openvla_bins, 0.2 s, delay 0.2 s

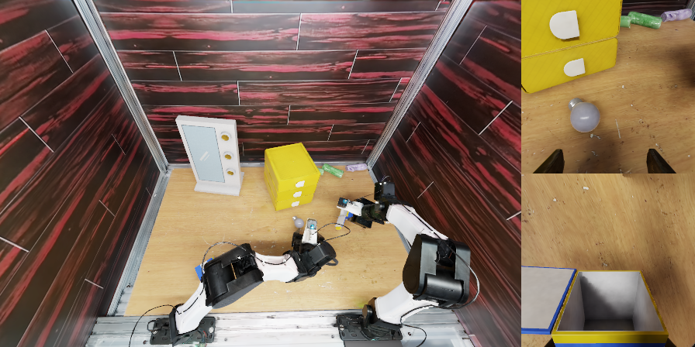R 385 171 892, -22 24 95, 38 -87 31, 49. L 187 236 849, 19 -39 90, 98 14 -15, 64. Camera 882, 1 -66 -75

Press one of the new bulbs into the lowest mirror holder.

132 115 138 142 124 153 136 130 125 139 128 122 122 186
